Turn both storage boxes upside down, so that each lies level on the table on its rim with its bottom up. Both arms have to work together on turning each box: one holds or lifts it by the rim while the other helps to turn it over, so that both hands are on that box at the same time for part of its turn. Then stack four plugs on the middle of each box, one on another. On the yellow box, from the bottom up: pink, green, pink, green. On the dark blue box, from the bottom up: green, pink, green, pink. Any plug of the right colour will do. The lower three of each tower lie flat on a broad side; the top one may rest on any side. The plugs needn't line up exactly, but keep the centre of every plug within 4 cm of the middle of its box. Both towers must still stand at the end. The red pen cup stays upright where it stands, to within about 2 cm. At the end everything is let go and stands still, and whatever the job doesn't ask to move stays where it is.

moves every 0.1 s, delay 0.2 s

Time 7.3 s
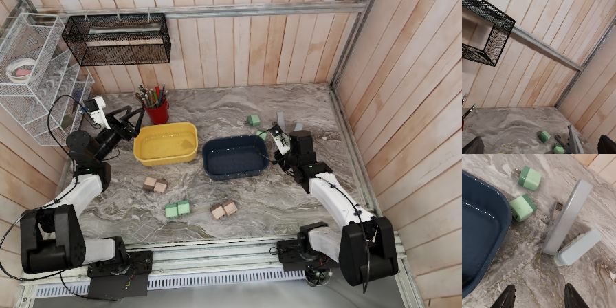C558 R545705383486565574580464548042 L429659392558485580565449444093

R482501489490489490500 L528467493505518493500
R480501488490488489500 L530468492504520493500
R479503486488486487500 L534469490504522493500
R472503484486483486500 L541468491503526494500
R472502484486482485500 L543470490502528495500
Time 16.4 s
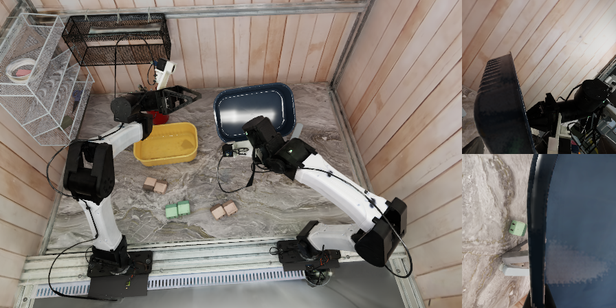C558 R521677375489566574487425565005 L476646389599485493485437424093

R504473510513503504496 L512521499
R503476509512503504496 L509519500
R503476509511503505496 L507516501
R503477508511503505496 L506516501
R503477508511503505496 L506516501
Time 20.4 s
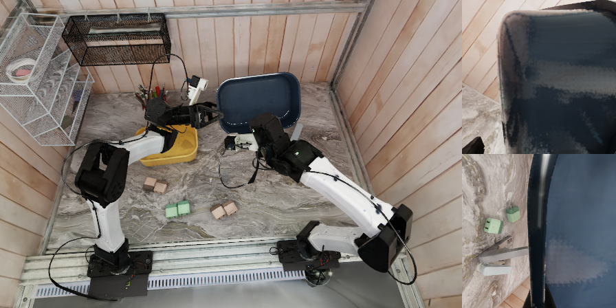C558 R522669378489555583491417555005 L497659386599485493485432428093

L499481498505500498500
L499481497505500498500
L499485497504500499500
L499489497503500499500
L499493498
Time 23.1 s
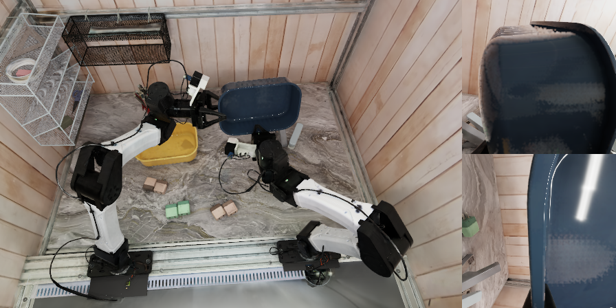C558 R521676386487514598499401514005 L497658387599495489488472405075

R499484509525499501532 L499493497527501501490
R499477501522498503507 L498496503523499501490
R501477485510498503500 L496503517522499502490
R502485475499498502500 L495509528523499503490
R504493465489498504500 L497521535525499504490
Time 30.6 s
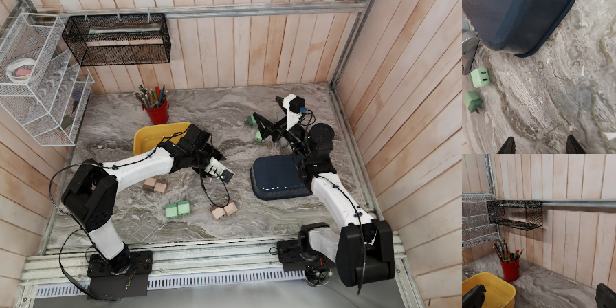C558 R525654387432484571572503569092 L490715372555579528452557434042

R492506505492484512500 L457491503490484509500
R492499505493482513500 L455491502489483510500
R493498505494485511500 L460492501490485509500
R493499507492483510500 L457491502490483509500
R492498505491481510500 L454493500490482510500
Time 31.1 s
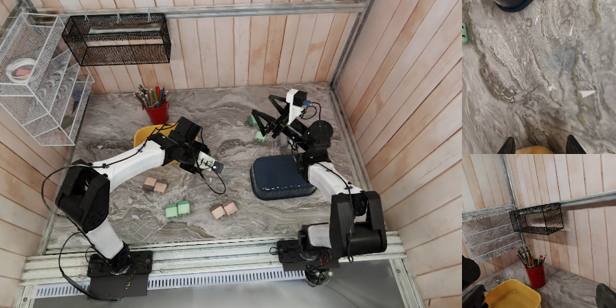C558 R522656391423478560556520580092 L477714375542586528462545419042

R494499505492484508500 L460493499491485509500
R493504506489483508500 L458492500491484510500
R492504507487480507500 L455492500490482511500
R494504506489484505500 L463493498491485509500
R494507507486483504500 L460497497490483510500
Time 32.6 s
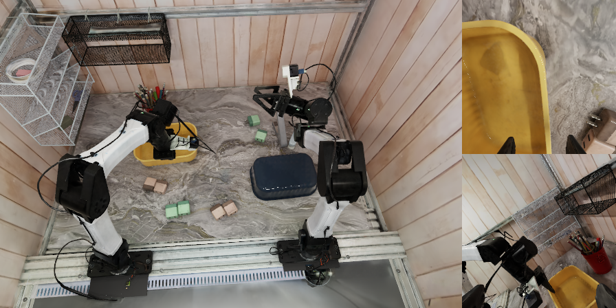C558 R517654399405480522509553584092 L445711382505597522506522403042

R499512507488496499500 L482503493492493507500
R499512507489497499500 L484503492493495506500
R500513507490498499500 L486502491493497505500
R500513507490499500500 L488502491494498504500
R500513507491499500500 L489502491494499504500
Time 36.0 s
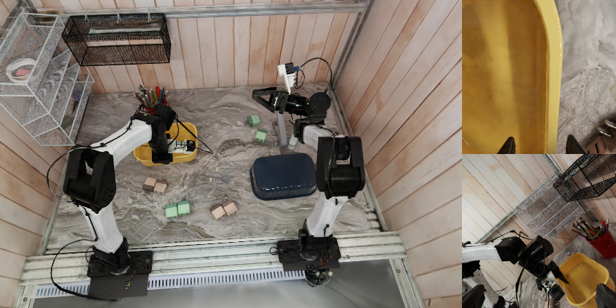C558 R517658401403485518505563577092 L439723383497599515513515402042

L500511496
L500509495
L500508495
L500508495
L500508495
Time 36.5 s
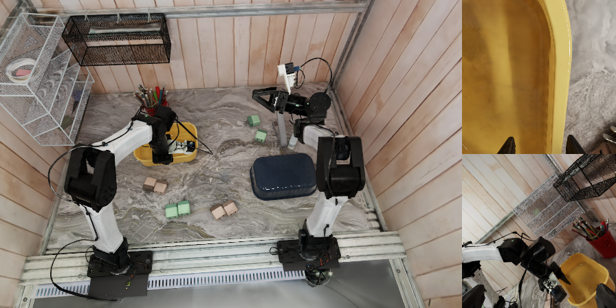C558 R517658401403485518505563577092 L439725384497599516513516402042

L500507495
L500504497
L501502498
hold
hold
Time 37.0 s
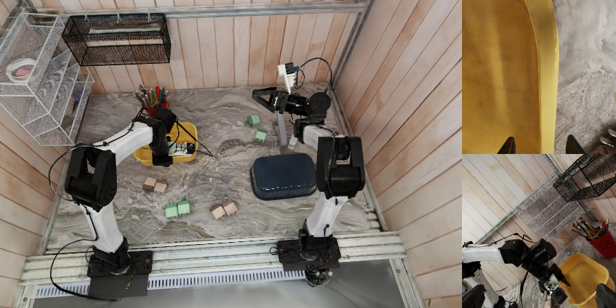C558 R517658401403485518505563577092 L438727383497599514513514402042

hold
hold
L500499500500501500460
L500499500500501500460
L500499500500501501481
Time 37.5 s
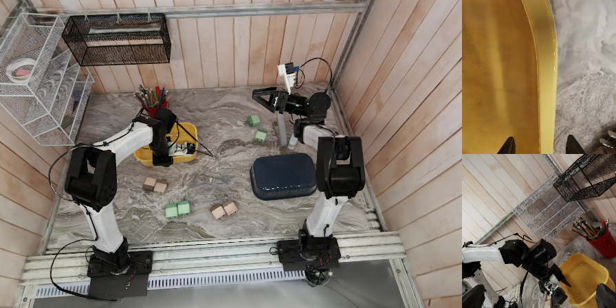C558 R517658401403485518505563577092 L438727383497599514513514402030

hold
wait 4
L503489496
L506479492
L512468488506502499496
L519460483511505498496
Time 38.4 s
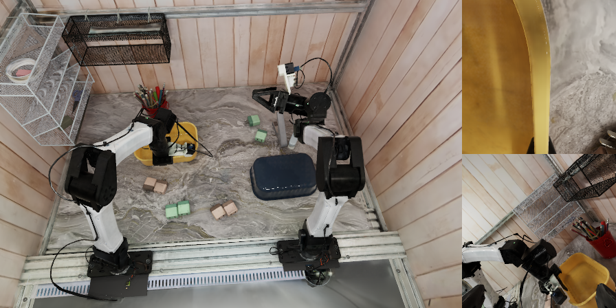C558 R517658401403485518505563577092 L438727382497599513512514402004

L522457483518507495496
L522460488524509494496
L522466497526509493496
L525468505528510493496
R498502501 L530464516530511492496
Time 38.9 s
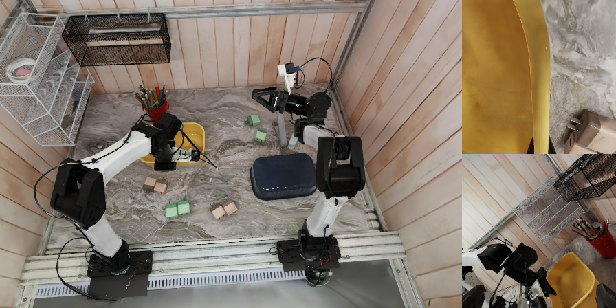C558 R517657401403485518505563577092 L445717373501597524502524403004

R497505501 L533459521532512491496
R493510502 L534452530532512490496
R489514503 L534448535532512490496
R491513505 L527454532526508491496
R489514506 L524453533525508491496
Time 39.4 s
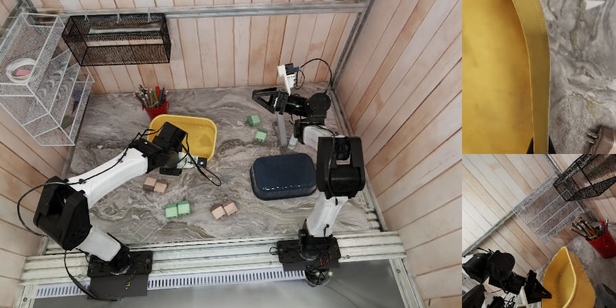C558 R517658401403485518505563578092 L455710375511587547488549413004

R489516508 L524450535524508491496
R488520509497501502500 L525446539525508491496
R488522510496501502500 L526441544525508490496
R489523511496502501500 L525440546524508490496
R490519510497502501500 L522445544522507490496
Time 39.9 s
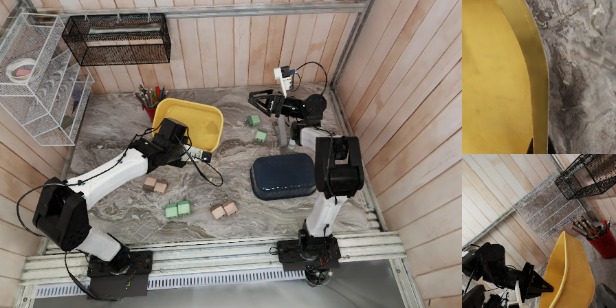C558 R514661400403485517504561579092 L461702383520576561480564426004

R491516509498502501500 L518451539519506491496
R492516509497501501500 L515458530516505492496
R493517509496501501500 L514459527515504492496
R493517509496501501500 L512460525514503492496
R493515508497501501500 L511460525513502492496
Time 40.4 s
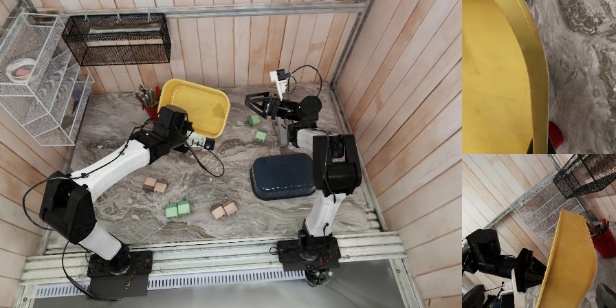C558 R511664401403485517505561579092 L466694394527567569476574437004

R493514508497501501500 L510461523513502492496
R494514507497501501500 L509462521513502492496
R494514507497501501500 L509463520512502492496
R494514507497501501500 L509463520512502492496
R494514507 L509463521512502492496
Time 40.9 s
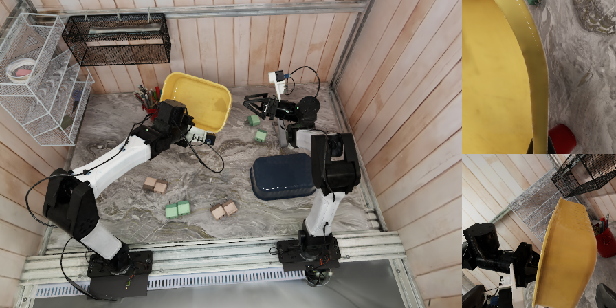C558 R510665401403485517505561579092 L467691398530564571475577441004

R494513507 L508465518512501492496
R495512507 L508467516511501492496
R495512506 L507468514510500492496
R495512506 L507468513510500492496
R495511506 L506468513510500492496
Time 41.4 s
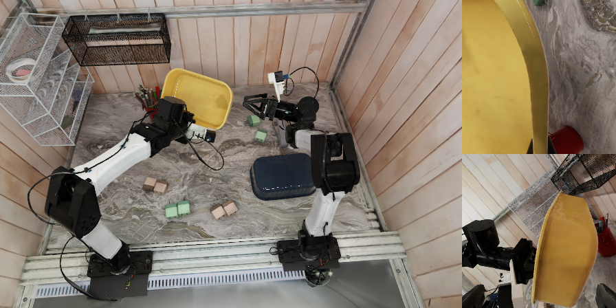C558 R510666401403485518505562578092 L467689400531563572474578443004

R496510505 L506468513510500492496
R498505503 L506470512509500493496
L505476509508500494496
L503485505505500496496
L501493502503500498496
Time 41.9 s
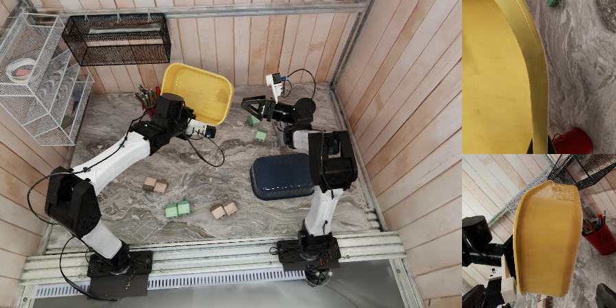C558 R509669403403485519505564577092 L469684403534557575477582447004

L499497500
L499499499
L499500498
L499501498
L499501498
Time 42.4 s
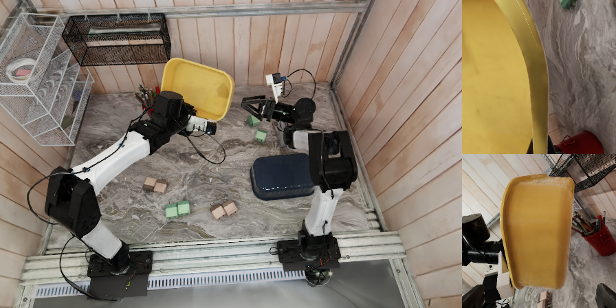C558 R509669403403485519505564577092 L470681405535553577479585451004

L499501498
L499501498
L499501498
L499501498
L499501498
L499502499
L499502499
L499502499
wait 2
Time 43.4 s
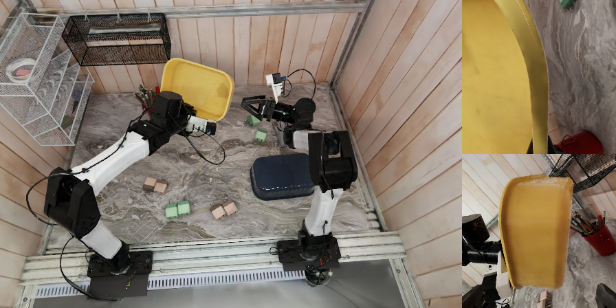C558 R509669403403485519505564577092 L469681404535553577479585451004

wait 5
R494500500501501501500
R488500500502501501500
R481499502503502502500
R479498505503503502500
R485499508502504502500
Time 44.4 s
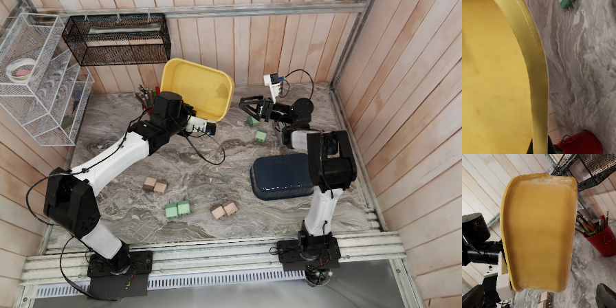C558 R506668402403484518504562578092 L469682404535553577479585451004

R490498510501504501500
R492496512500504501500
R491494511500503501500
R491493510
R493495509
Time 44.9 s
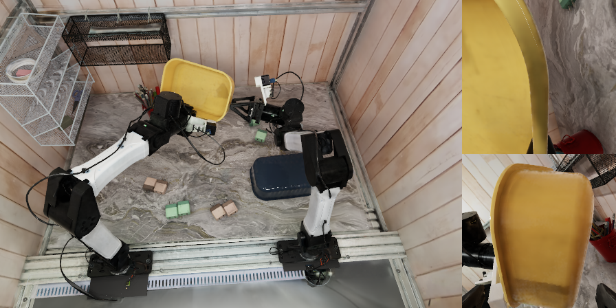C558 R499669402403483518504561579092 L469682404535553577479585451004

R494495510
R494495510
R493494509
R494495508
R496495508
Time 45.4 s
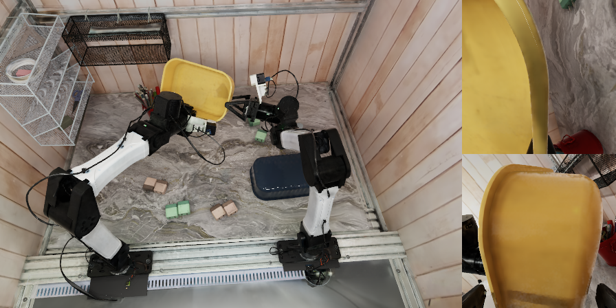C558 R496668403403483518504561579092 L469682404535553577479585451004

R499496507
R500496507
R501495506
R500495506
R500495506
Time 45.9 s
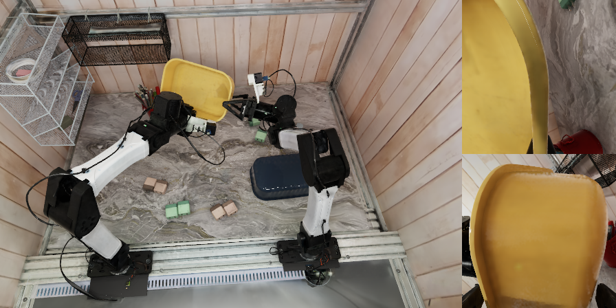C558 R494668404403483518504561579092 L469682404535554577479584451004

R501496505
R501498503
hold
hold
hold
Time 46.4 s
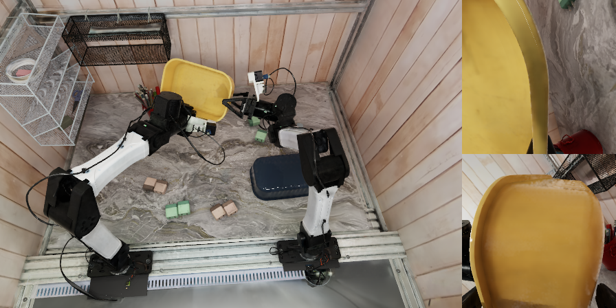C558 R494667405404482520505561579092 L469682404535554577479584451004

hold
R500499500500500500460
R500500500500500500460
R500500500500500500460
R500500499500500500460
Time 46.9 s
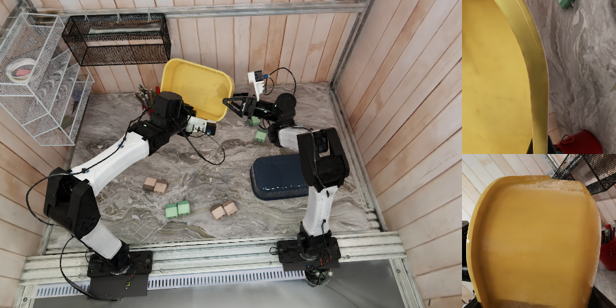C558 R494667405404482520505561579074 L469682404535554577479584451004

R500500499500500500460
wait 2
R500500499504500498490 L501501502503500498496
R500500499507500497490 L502503504506500496496
R500500499514501493490 L504505508513500493496
R501498500519501491490 L506504511518500490496
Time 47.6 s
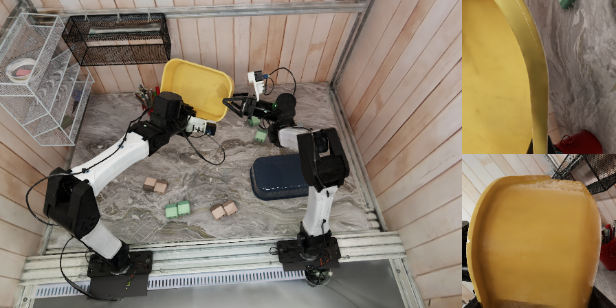C558 R494667405403483520505560579074 L469682404535553577480585451004

R501496500523501489490 L507502514523500489496
R501492500526501489490 L509497517525501488496
R502490499528501488490 L511494519527502488496
R504490499529502488490 L513492520528502487496
R505490498530502488490 L514490519529502487496
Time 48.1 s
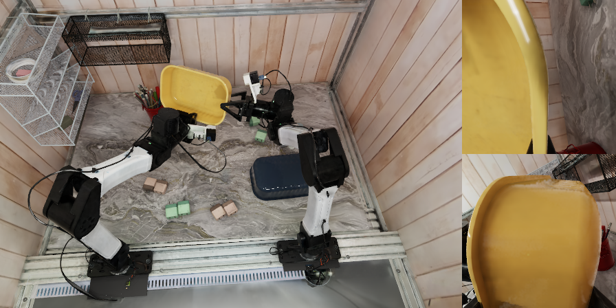C558 R493670405402490515509544589074 L469687407538533586490594468004

R504489496530501488490 L513488518530502487496
R502488496531501488490 L511486517530502487540
R502488495531500487490 L509485515530501487540
R501488494526500490490 L506486509524501489532
R501484493522499492490 L502489505518501492507
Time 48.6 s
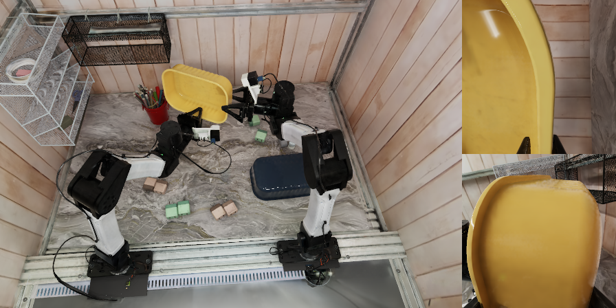C558 R494671407401499515515514598074 L474689414542501591503600497030

R502480492519500494490 L496492493507501498500
R501478492517500495490 L491497484498501503500
R502479491520501491490 L485502472489501503500
R502480490522502488490 L482501466484501500500
R502482489524503486490 L481496464482501495500
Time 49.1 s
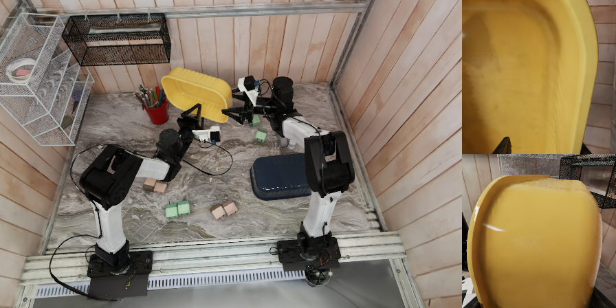C558 R494672406401506515515494599074 L473688412542489590509599508049

R503487488523504485490 L482497464481500491500
R501489486520502487490 L485509471479500492500
R500489485520501488490 L485517472477500493500
R500488484520501489490 L485518470476501493500
R500487483520501489490 L483515466476501493500
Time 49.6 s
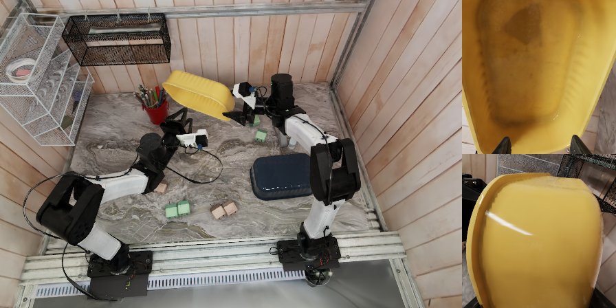C558 R495672405404519523516471594074 L464676398542495591520598496049

R498490482520500490490 L483510465477501493500
R497495481518500490490 L484509466477501494500
R497500481517500490490 L484514467476501495500
R498499484513500492490 L489523476478501498500
R497501482517501491490 L492524480479502499500
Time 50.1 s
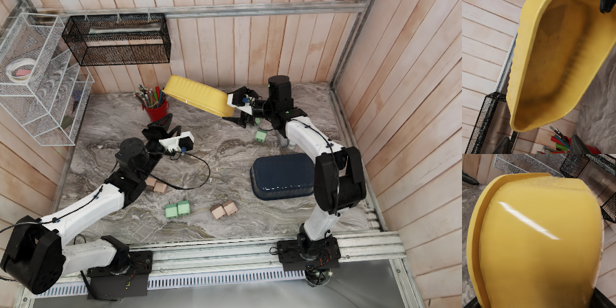C558 R495672401408527529513450586074 L456667384541502591535592482049

R494502480520501488490 L493521482480502499500
R490507476524502486490 L497518487484502500500
R488508478526502485490 L500511493490502500500
R487512482528503485490 L504511499493502501500
R487513487529504485490 L504512501494502502500
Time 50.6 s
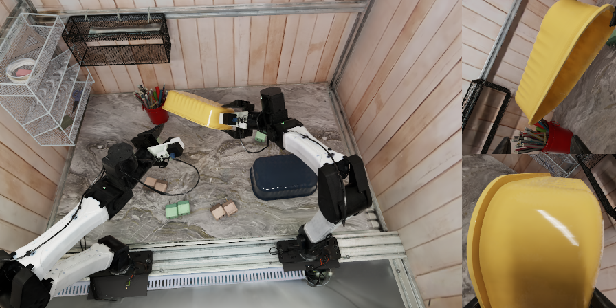C558 R492680394414537536504435576074 L452668375542514590540586468049

R485514490530504486490 L504510502495502502500
R484513493531504487490 L504509502496502502500
R490498499525504493490 L504506502497501502500
R489498503525504494490 L502503502
R487503505526505494490
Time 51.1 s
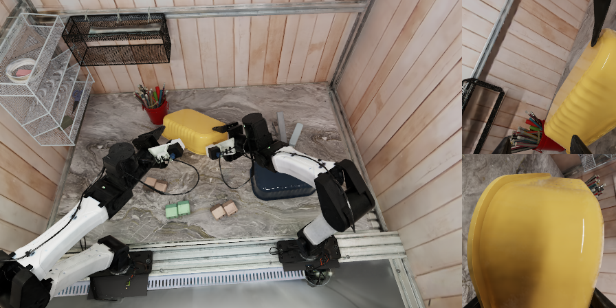C558 R486695385424546546485419557074 L453671374543518588539584463049

R487507502522504495490
R486517500519503494490
R487515505520503496490
R487510507520503498490
R488511506516502501490
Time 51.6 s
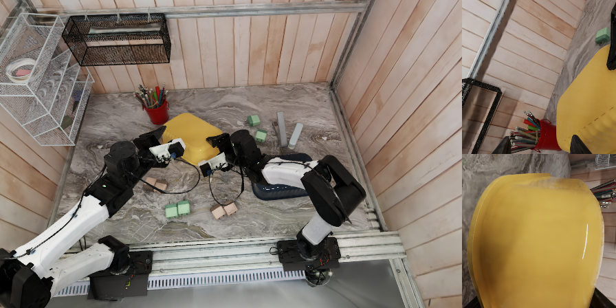C558 R482705384432546557474412539074 L453671375543520588539584462049

R490506507513502504490
R491502508511501506490
R491499507510500507490
R492494504509500507490
R493494502507499507490
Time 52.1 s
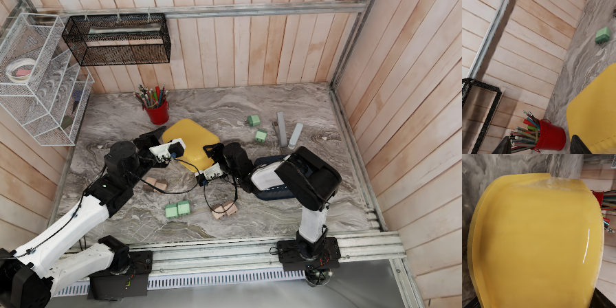C558 R478718385437545563467411531074 L453671375543520588539584462049

R494495500505499506490
R495496500504499506490
R496498499504499506490
R496500498503499505490
R497500498503499505490
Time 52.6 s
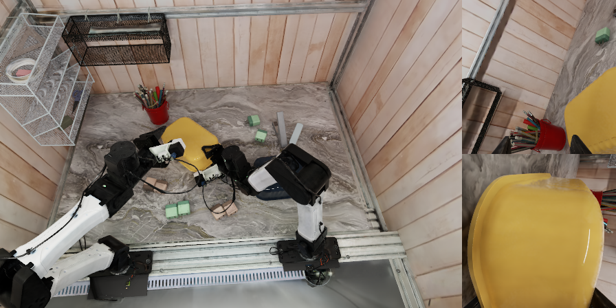C558 R477721387436541565469409527074 L453671375543520588539584462049

R498500497502499504490
R498501497501499504490
R498500496501499503490
R499499496501499503490
R499498495500499503490
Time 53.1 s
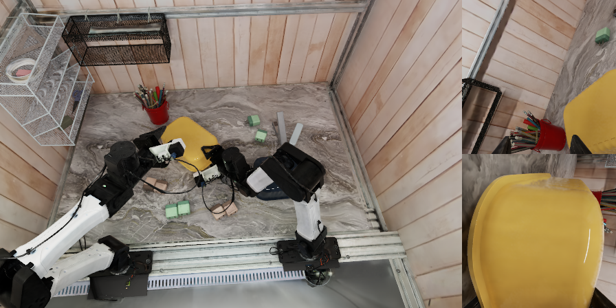C558 R476722387435538566471408525074 L453671375543520588538584462049

R499498495500499503490
R499499495500499503490
R499498495500499503490
R499498496
R499498497
R499497499
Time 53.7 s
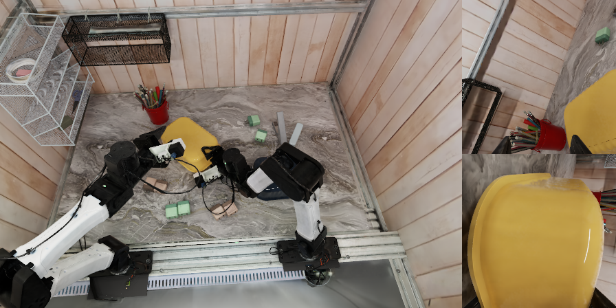C558 R476722387435538566472407525074 L453671375543520588538584462049

R499497499
R498497500
R498497500
R499497500
R499497501
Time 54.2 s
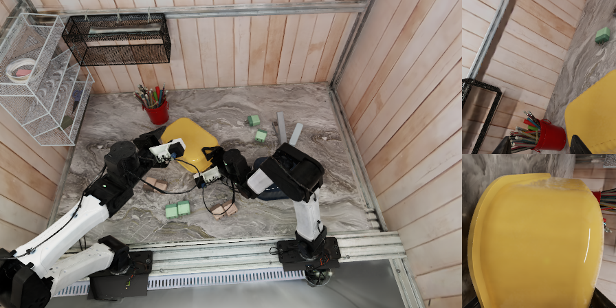C558 R476722386435537566473407526074 L453671375543520588538584462049

R499497501
R499497501
R499498501
R499498501
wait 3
R500499501501500500520 L499499499497500503540
R500499501501500500520 L498499499495500506540
R501499500500500499518 L494502497490500513524
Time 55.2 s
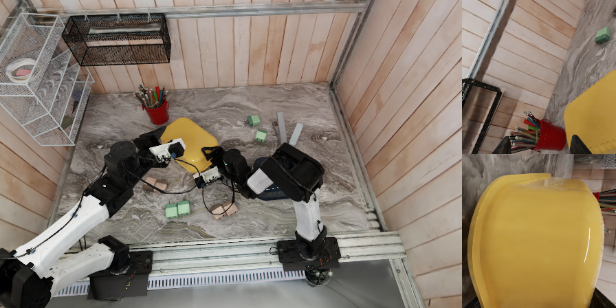C558 R476722386434537566473407525074 L453671375543520588538584462058

R502503498498500497500 L490510495485500519500
R506506494493500492500 L485522493479500523500
R510507490488500488500 L480533491476500525500
R516503483487500487500 L476543488473500525500
R520499479488500487500 L473548485472502525500
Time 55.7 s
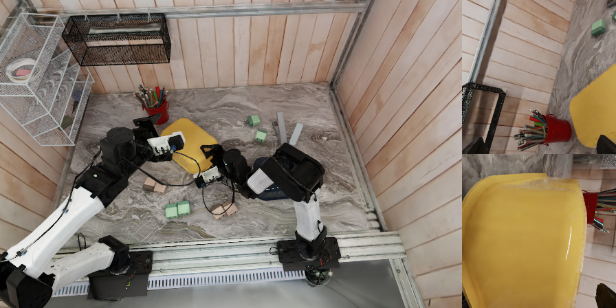C558 R476722386435538565472408526092 L452664375541532586527585456092

R522493480487502490500 L471550482471503524500
R524492481484505492500 L471550480471504522500
R524486488480510496500 L472552477471506519500
R522478497478515499500 L473552475471507517500
R518485501481514499500 L480542477476506512500
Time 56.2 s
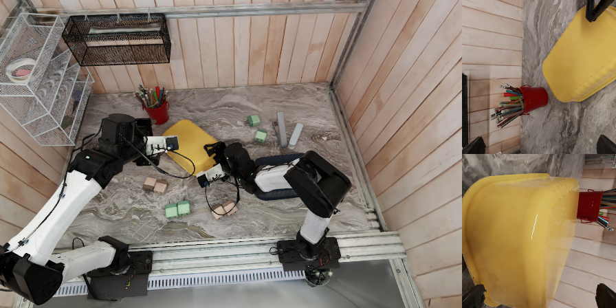C558 R481714381438549561467413536092 L442675374527563573507574433092

R521489504480516499500 L482540477476507510500
R526495505478517499500 L481541477475508509500
R525499504481515498500 L483535479479506507500
R525494506482516500500 L483539477477507506500
R526494507481517502500 L484540476475507505500
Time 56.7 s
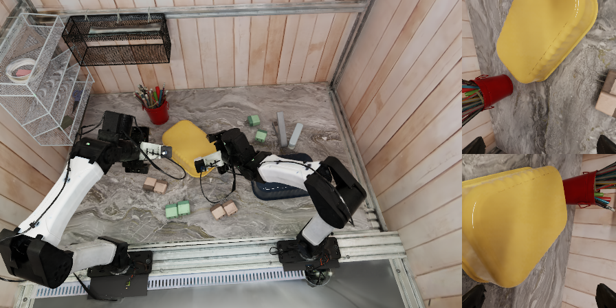C558 R483703384444557560478420555092 L433688370519583552494554416092

R524496506483515501500 L486536478477506503500
R526497509483517502500 L486539477476507502500
R526503508482517502500 L486540475475507501500
R524506506483515501500 L489535476477506501500
R525509510483516501500 L490539476475506500500
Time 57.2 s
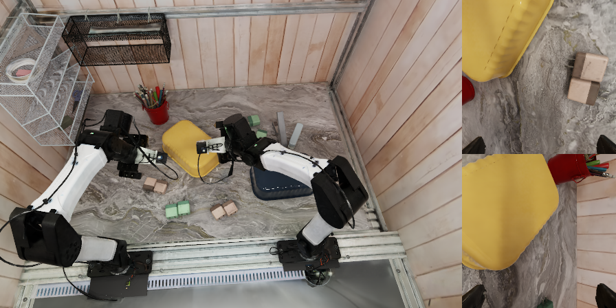C558 R488697390450562560494428569092 L426701367516593532487534407092

R526514511481518502500 L491539475474507498500
R523515508483515501500 L492533476477505497500
R525516510482517502500 L494533476479505497500
R526517512481518503500 L497532476482504496500
R529519517480521505500 L499526477485503496500
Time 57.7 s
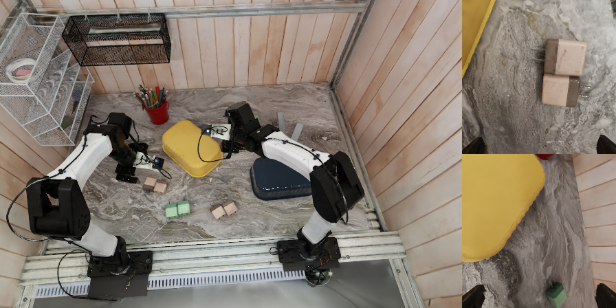C558 R494696397458568560513439578092 L421715366515598509482512402092

R531522518479523506500 L500520477487502496500
R531525516479523506500 L502511477489501497500
R529526516479523507500 L502508477490501497500
R529528515479524507500 L502508477490500497500
R529528515479524507500 L502508477490500497500
